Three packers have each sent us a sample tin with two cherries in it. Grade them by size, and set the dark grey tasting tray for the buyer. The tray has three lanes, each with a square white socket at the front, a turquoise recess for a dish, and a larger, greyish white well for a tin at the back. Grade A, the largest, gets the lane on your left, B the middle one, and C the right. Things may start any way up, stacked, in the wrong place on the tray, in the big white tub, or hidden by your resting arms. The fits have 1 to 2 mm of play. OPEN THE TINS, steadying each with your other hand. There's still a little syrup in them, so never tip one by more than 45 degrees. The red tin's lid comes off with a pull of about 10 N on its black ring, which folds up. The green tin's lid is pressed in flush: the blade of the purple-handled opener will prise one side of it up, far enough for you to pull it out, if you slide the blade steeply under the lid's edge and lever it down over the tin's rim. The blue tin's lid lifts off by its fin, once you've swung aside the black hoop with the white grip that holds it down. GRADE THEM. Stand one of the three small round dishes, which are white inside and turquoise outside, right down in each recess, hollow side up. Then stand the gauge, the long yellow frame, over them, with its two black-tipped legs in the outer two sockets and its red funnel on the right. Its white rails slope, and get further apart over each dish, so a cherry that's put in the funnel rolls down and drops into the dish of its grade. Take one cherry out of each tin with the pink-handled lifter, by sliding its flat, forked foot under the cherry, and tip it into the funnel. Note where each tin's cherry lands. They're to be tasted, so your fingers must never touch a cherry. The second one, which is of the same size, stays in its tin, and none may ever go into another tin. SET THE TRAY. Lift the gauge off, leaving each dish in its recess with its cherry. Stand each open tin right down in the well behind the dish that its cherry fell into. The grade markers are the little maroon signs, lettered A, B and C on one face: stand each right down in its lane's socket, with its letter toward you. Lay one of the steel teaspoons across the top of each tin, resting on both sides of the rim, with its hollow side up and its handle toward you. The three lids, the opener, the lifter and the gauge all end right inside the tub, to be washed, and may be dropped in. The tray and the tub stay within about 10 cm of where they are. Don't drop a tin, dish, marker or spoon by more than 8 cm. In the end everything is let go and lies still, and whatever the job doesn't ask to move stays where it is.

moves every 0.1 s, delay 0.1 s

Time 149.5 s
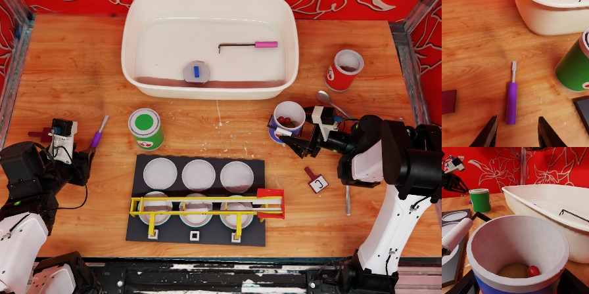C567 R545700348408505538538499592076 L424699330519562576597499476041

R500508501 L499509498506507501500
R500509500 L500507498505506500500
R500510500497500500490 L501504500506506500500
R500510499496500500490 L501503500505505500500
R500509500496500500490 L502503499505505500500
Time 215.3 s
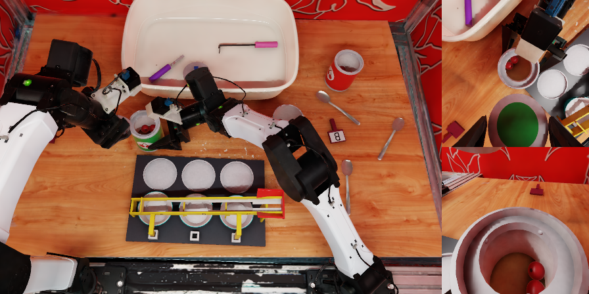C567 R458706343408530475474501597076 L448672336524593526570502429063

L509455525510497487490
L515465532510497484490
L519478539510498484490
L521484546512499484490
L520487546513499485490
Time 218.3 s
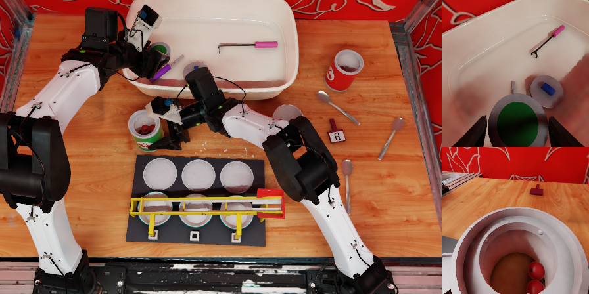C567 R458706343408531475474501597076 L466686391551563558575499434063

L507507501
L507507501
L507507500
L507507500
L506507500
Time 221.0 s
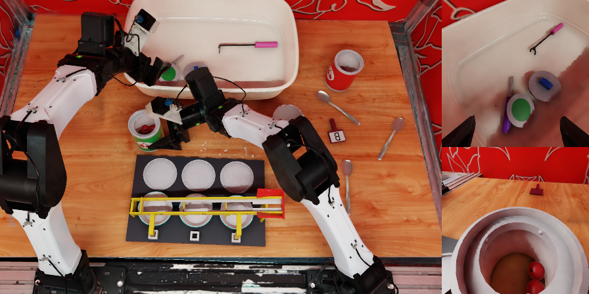C567 R458706343408531475474501597076 L464686388552564557575498434087

L500490496
L499490497
L499490498
L500492499
L500495500
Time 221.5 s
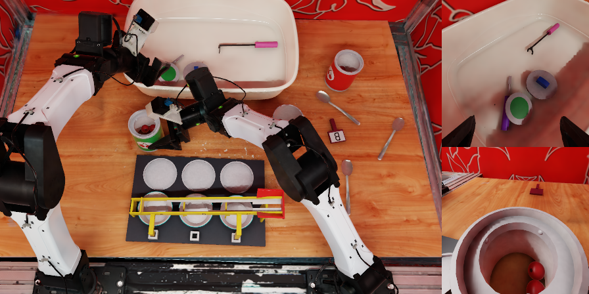C567 R458706343408531475474501597076 L464685387553563557574498433087

hold
hold
R500500500500500500514
R500500500500500500512
R500501500500500500512
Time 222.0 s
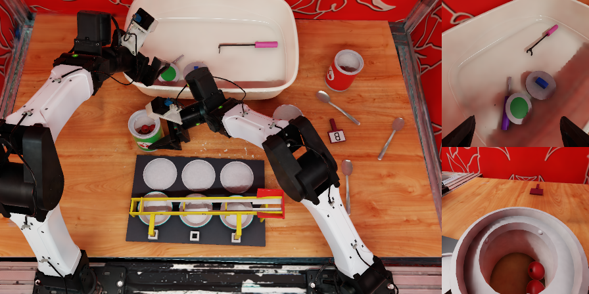C567 R458706343408531476475501597081 L464684386553563557574498433088

hold
R500499498
R500498498
R500487498
R500475497
R500461498
R500446499
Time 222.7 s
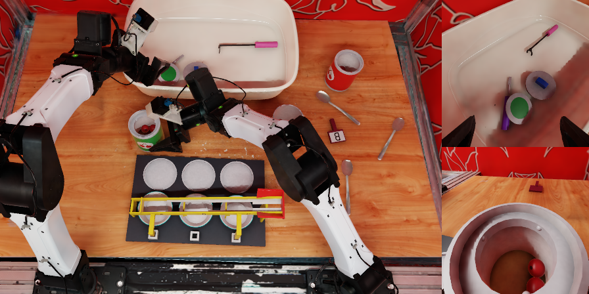C567 R458707343409533476476504597087 L464684386553563557574498433088

R499431500503499504500
R499422499504499505500
R499435498504499504500
R500454497503498503500
R505466498502502500500
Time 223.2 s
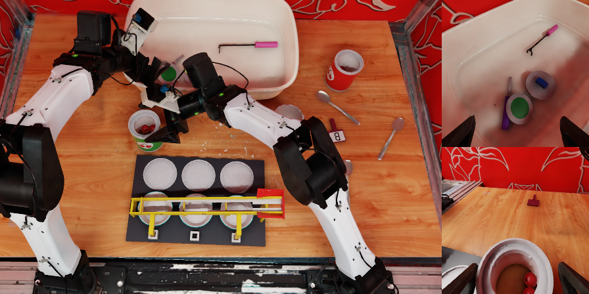C567 R457692344408532476476502597087 L464684386553563557574498433088

R510470498501505498500
R518466501503508497500
R525462503504509497500
R535463507505511496500
R542468510504512495500
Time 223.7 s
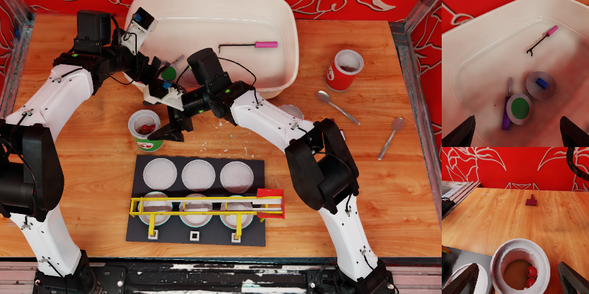C567 R462687343409536481482504598087 L464684387553563557574498433088

R539475509504511494500
R539479508504510494500
R541482506504510494500
R545484505503510494500
R535483504504507496500
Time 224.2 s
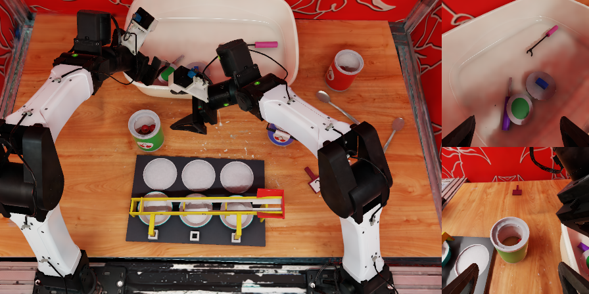C567 R477682348410544495497505600087 L464684387553563557574498433088

R535482506504507496500
R537484505504507495500
R544485504503508494500
R534485501503506496500
R536484503503506496500
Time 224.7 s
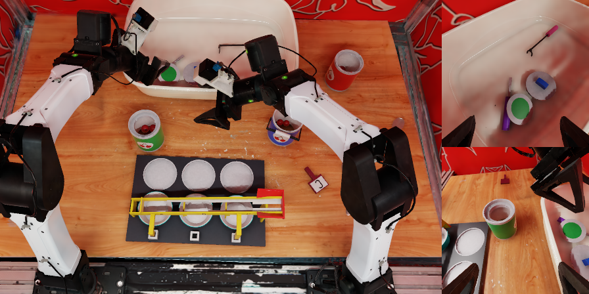C567 R492680352414550505508505600087 L464684387553563557574498433088

R538487503503506495500
R544488503502507494500
R534488500502505495500
R536487501502506495500
R537488501502506495500
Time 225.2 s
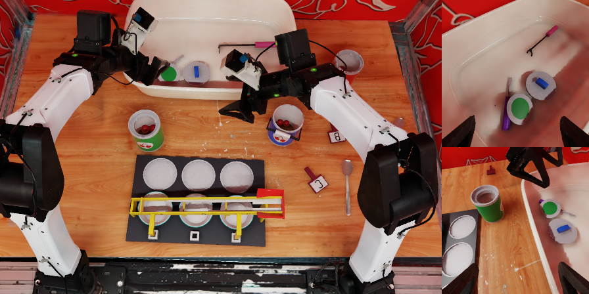C567 R507679356418555513519504598087 L464684387553563557574498433088

R543489502502507494500
R534488500502505495500
R536489501502505495500
R537490501501505495500
R541488503502506494500
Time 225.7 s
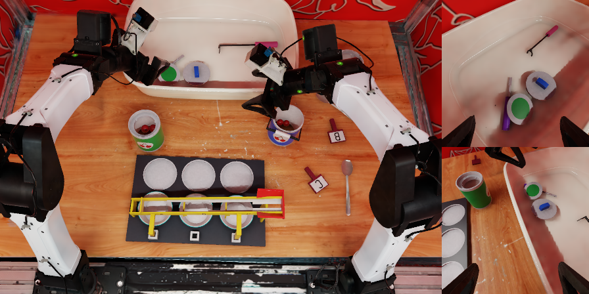C567 R520679359423560520528504596087 L464684387553563557574498433088

R532484502503505496500
R533481505504505495500
R535479506504505495500
R540479508504506494500
R532483505503505496500
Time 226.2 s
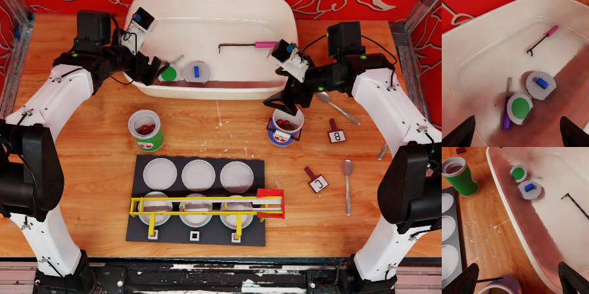C567 R535679363429566525537505593087 L464684387553563557574498433088

R534487505502505495500
R534490505501505495500
R539490508500506494500
R530493506500505495500
R533500506498506495500
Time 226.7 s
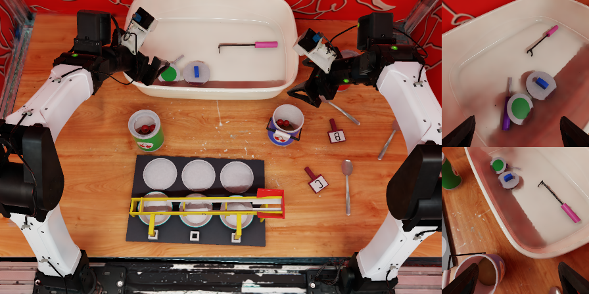C567 R550676367436569533547502588087 L464684387553563557574498433088

R534504506496506494500
R539504510496507494500
R531502507497505495500
R533502506497506495500
R534503507496506495500
